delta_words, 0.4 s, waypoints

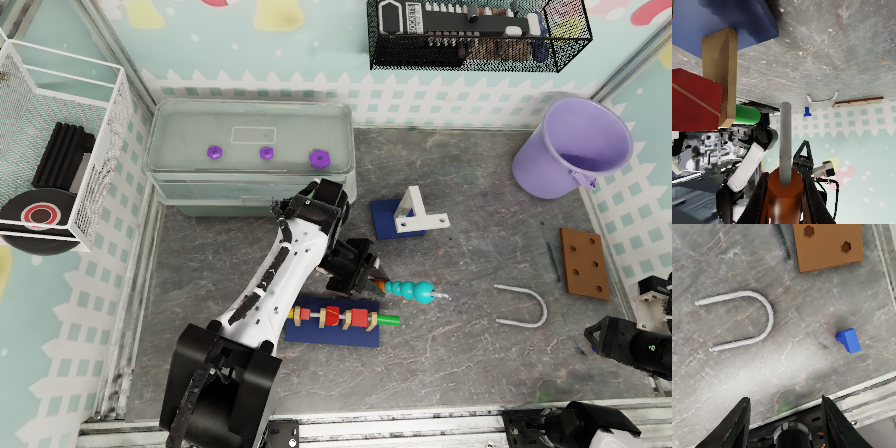R 528 594 49, 12 96 25, 94 -3 -35, 50. L 123 603 143, 76 58 -28, 40 -8 91, 18. Camera 750, 6 91 40, 100 -7 0

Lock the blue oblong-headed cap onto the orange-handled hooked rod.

R right 57 down 32 near 6 tipnear 1 cw 29 tipleft 2 open 1 L right 0 close 18
